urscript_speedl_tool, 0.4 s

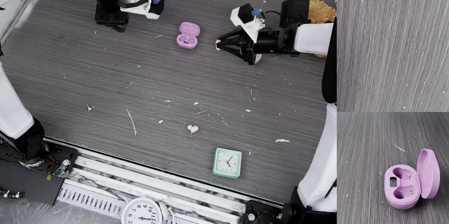R 145 644 485, -90 34 26, 28 3 96, 19. L -117 579 496, 9 98 17, -7 18 -98, 34. Camera 703, 0 92 40, 100 0 0

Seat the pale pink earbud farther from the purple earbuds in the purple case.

speedl(in_tool([0.000, 0.002, -0.001, 0.00, 0.00, 0.00]), a=5) # right
rq_move(212) # right
speedl(in_tool([0.000, 0.000, 0.000, 0.00, 0.00, 0.00]), a=5) # left
rq_move(166) # left
